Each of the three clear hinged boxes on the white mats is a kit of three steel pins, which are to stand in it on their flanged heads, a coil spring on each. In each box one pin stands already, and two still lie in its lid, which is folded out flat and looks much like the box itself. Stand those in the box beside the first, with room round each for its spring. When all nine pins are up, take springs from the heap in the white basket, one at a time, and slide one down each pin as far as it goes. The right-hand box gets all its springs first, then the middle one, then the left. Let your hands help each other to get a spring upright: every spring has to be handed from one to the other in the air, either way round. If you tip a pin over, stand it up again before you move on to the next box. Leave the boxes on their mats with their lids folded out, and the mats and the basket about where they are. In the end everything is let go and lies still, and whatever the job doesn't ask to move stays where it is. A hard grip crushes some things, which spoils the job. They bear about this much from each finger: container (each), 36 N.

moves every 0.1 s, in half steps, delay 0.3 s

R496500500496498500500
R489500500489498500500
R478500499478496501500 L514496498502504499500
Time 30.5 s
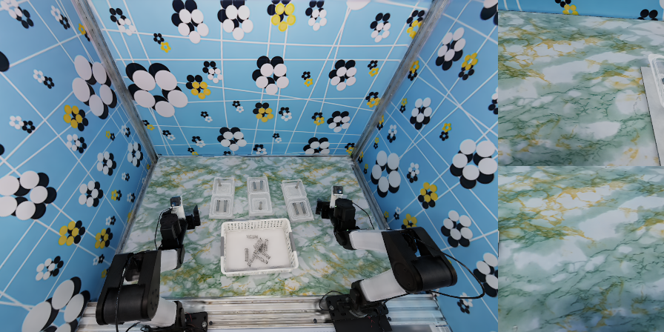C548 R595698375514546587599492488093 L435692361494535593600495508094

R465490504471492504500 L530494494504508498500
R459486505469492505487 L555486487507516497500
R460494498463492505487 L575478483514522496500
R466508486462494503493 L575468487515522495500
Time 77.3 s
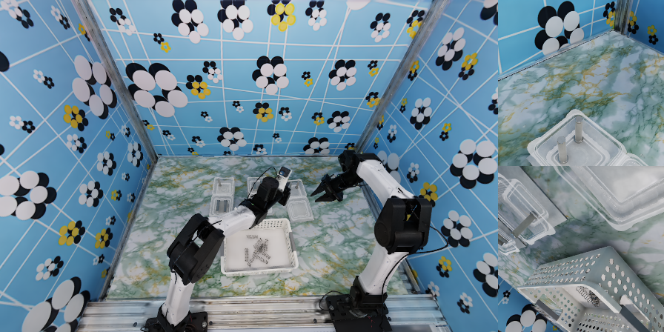C548 R572679363439579496566548442025 L546672382561535571577498436011

R525500493521488493500 L515572509473502527491
R521500493519490494500 L511566504478502525491
R519498494515492494500 L508560503481502521491
R515496494513494494500 L504554498482502519491
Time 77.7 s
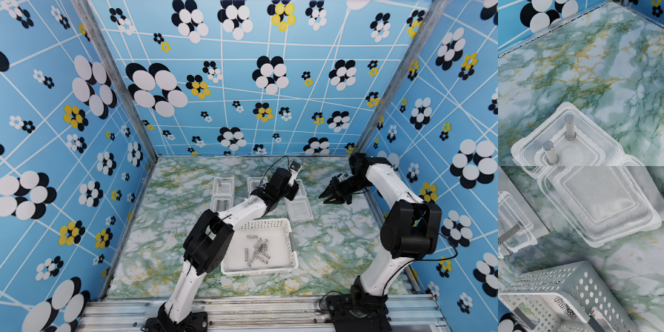C548 R579680363442581501570551450025 L552677387558548566576499435011

R515496494513494494500 L504550500486502517491
R514496492514494496500 L504546500485502515491
R516496491514494496500 L507544501487502514491
R514496492514494496500 L506544499487502514491
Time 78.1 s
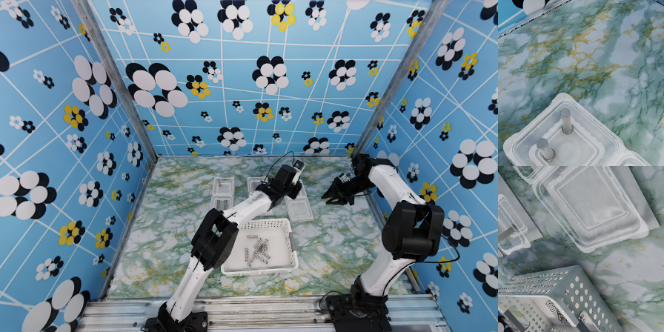C548 R581681363443582502572551453025 L555679388555555563576499435011

R510496493512496497500 L503544497488502514491
R506496493509496496500 L498542494490502511491
R504496494507496497500 L495540493491502510491
R502496495507496497500 L494536496493502509491
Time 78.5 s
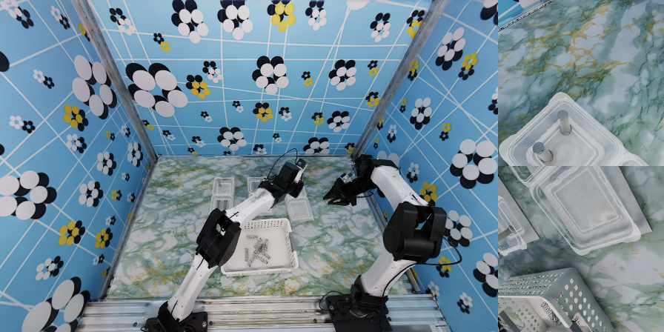C548 R583681362444583504573552455025 L557680389554558561575499434011

R502494495508496499500 L495532498495502509491
R502496495506498499500 L497532497494500507491
R501496497 L497528497494500507491
L497518499
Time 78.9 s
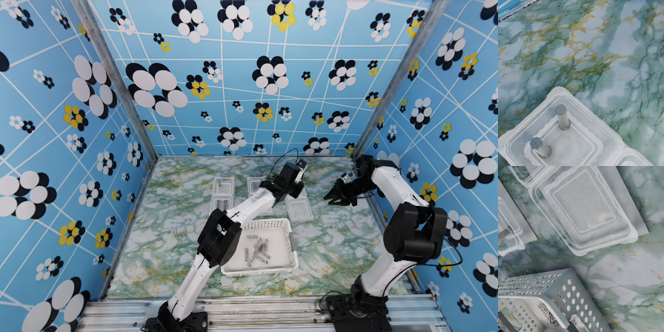C548 R583681362444583505574552456025 L556682389553560560575500434011

L498506501
L500496500
L500494500
L500494500
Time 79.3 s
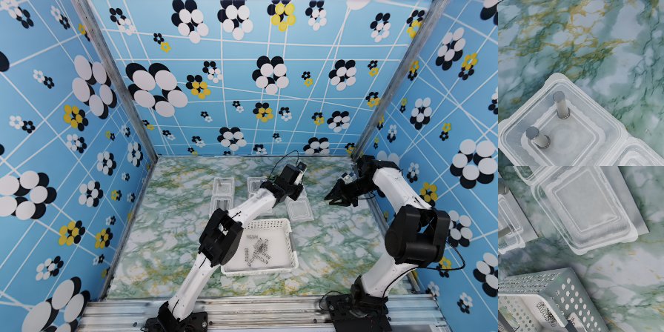C548 R583680361445583506574552458025 L556686389551563558575500434011

L500496500
L500494500
L500496500
L500496500
L500496500
L500496500
L500496500
L500496500
L500496500
L500496500
L500496500
L500496500
L500496500
L508502508
L513510514503500497491
L528526529
L537554541501502497491
L530562533
L517578519495500504491
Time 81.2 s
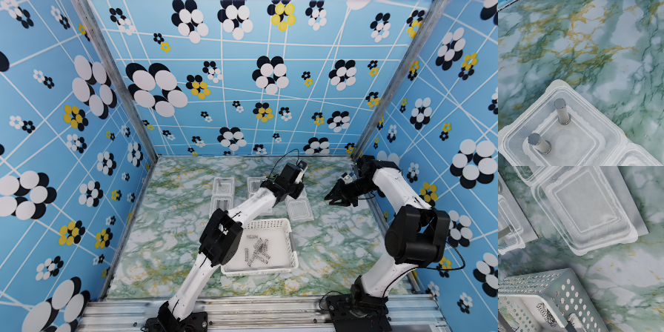C548 R583680362445583506574553458025 L558683390552561560575500434011

L509572511493500505491
L511556515
L509552511
L504554505495500504491
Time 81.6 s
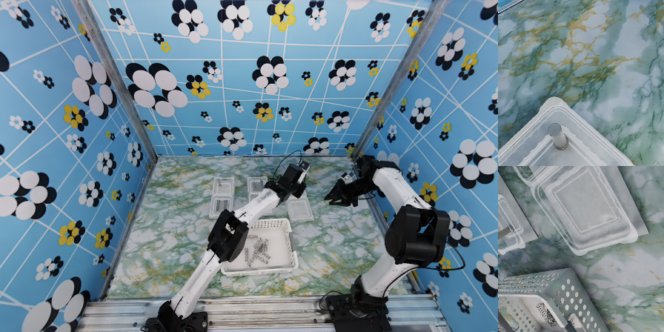C548 R583680362445583506574553458025 L562691395553560560575500434011

L502552504495500504491
L502546504
L501544502
L502540504
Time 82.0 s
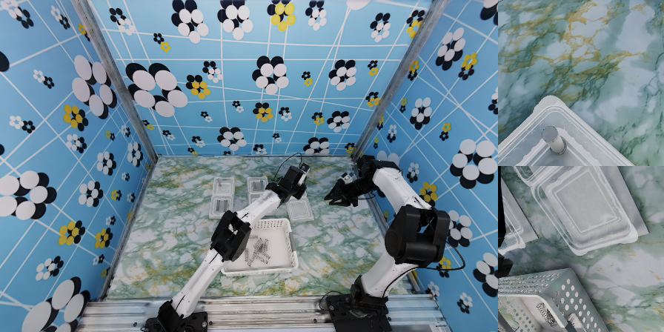C548 R583680362445583506574553458025 L563696396552561560575500434011

L502540504
L501544502494500502491
L501548502495500504491
L501544502495500504491
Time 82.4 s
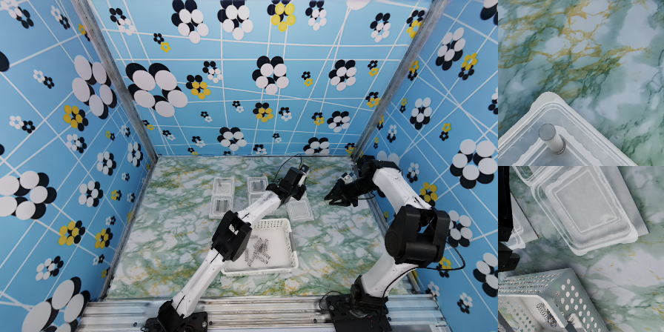C548 R583680362445583506574552458025 L563697396552561560575500434011

L498538501
L498530501
L498526501
L498526501
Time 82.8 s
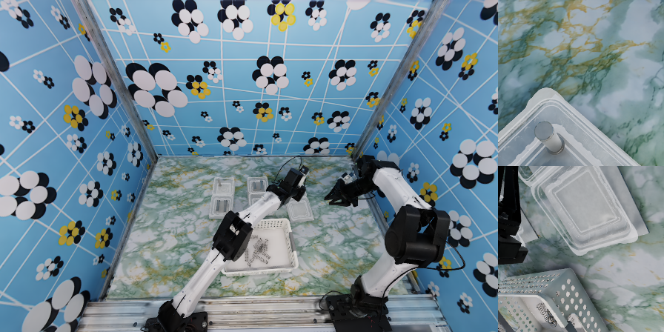C548 R583680362445583506574552458025 L563700397552561559575500434011

L498526501
L497526499
L497520499
L497510499
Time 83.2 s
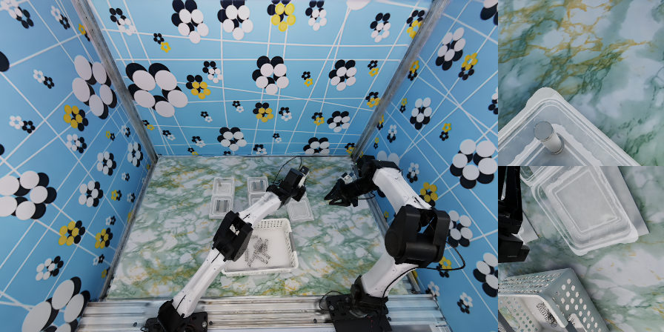C548 R583680362445583506574553458025 L563701397552561559575500434011

hold
hold
hold
L500500500500500500514
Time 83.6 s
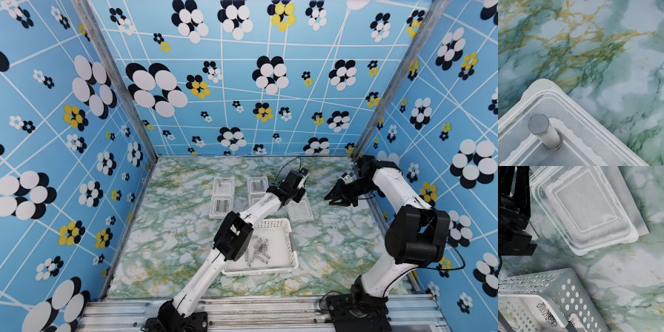C548 R583680362445583506574553458025 L563703397551563559575500434011

L502500499500500500506
L502498499500500500511
L502496499
L501480502503500497500
L501466502
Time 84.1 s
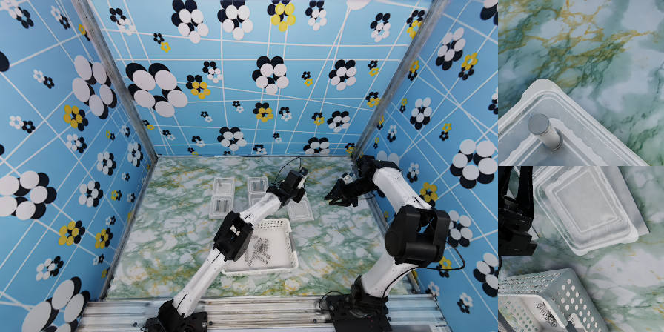C548 R583680362445583506574553458025 L563703397551563559575500434019

L501436502508500492500
L503406501510500489500
L503404501512500488500
L490380498512500486500
L477368492509500485500
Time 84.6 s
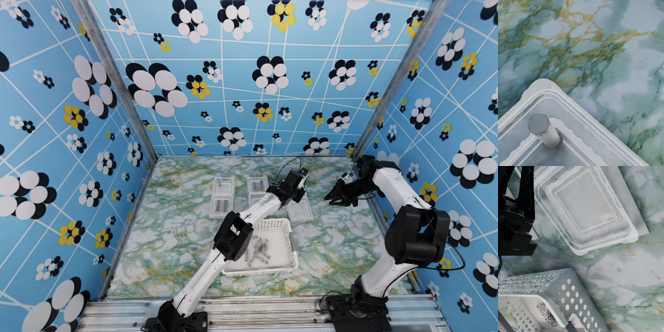C548 R583680362445583506574553458025 L563703396551563559575500434022

L482384493507500486500
L467394484500502485500
L445412478492500486500
L429428472484500489500
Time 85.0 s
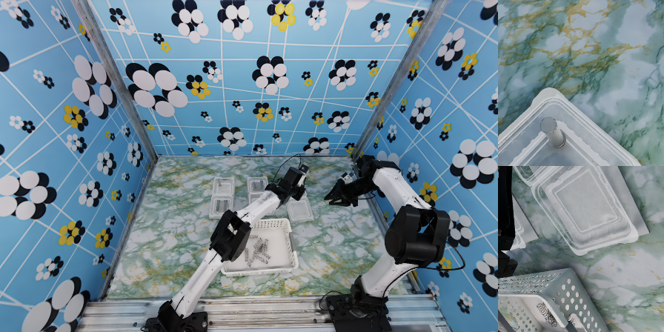C548 R583680362445583506574553458025 L562692395553560560575500434022

R492502506503498497500 L423420474484500487500
R484506509504496494500 L425420467482500488500
R477508512506496493500 L423428457480502489500
R480506509504496494500 L447444462483502492500
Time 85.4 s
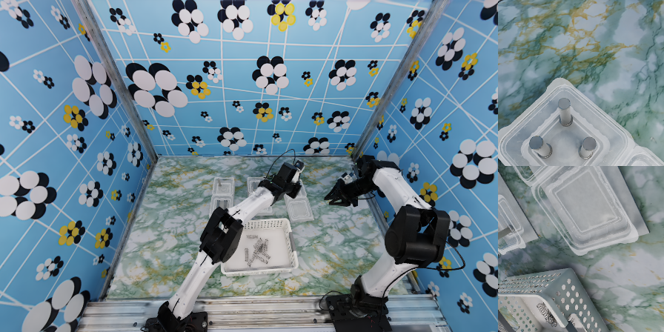C548 R583680362445583506574553458025 L554686392554562557575495434022

R468510516508496488500 L444450461481502491507
R456512525512494482500 L440454456479502492507
R443516534516490478500 L422456446475502493500
R460510528514494481500 L439452461482502493500
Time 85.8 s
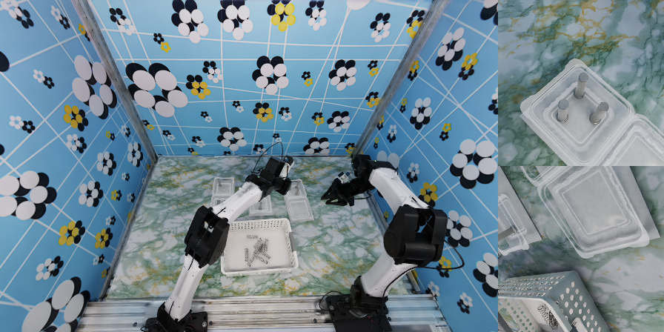C548 R580681363445583507575553460025 L543678388556565552575487435026

R461514536515496480500 L439446459482502493500
R455518541518496477500 L438450453479504492500
R439522550521494473500 L424454441475504493500
R453516542517496479500 L440460452480504494500
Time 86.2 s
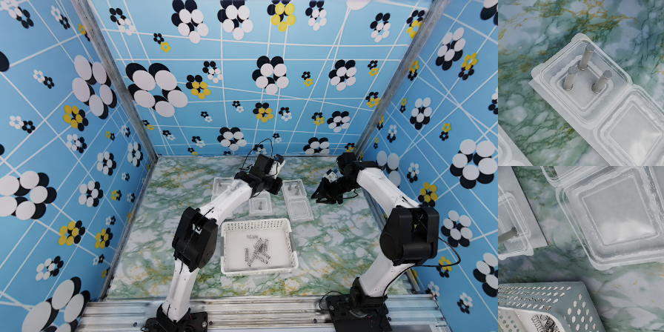C548 R571683365450586508581550468025 L534675384557569546575481437029

R456514550521498478500 L440458452480504494500
R453508557525498476500 L439460446478506494500
R437508566528494475500 L428460440476506495500
R423506568530490474500 L420454436476504495500
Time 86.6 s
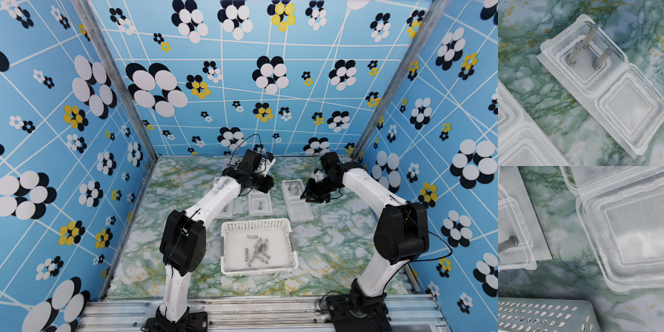C548 R561687369458590510587543475025 L524670379558571539575472439029

R428506570532492473500 L422452436476506495500
R432506571532494473500 L428456433476508495500
R432504569534494472500 L435462435476508495500
R428504570534494472500 L441458438478508494500
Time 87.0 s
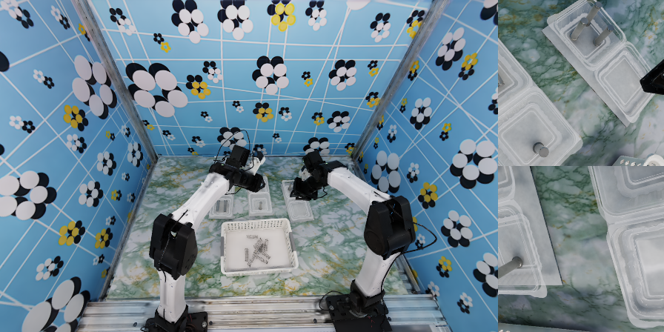C548 R549691375467593515593535486025 L512666374559574532575465443029

R427504569534492472500 L446450441482508493500
R427504569532492473500 L455446446485506491500
R429504568532494473500 L458448448488506492500
R432502564532494473500 L466452452488506492500
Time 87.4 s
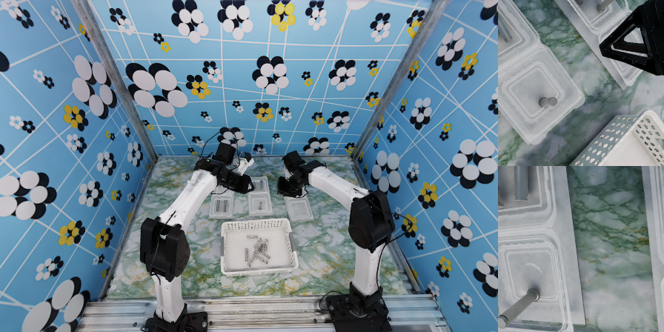C548 R536695381477594523597525496025 L502665369559578522574459447029

R457498547526496480500 L478458459492506492500
R465496541524496479500 L485462465495506493500
R469494539522496480500 L488466468497506493500
R463494545523496482500 L490462472498504494500
